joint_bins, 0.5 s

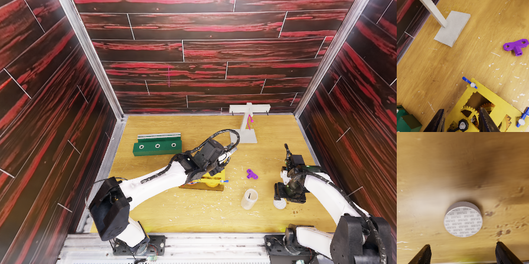R joints -1 69 39 -61 0 6, 166 -307 63, 0 0 -100, -13 -99 0, 68. L joints -52 89 67 -22 -12 18, 297 -19 192, 60 -43 -67, -77 -52 -37, 33. Camera -124 62 885, 63 0 -77, 0 -100 -1

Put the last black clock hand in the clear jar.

128 128 128 128 128 128 185 153 164 182 56 156 194 91
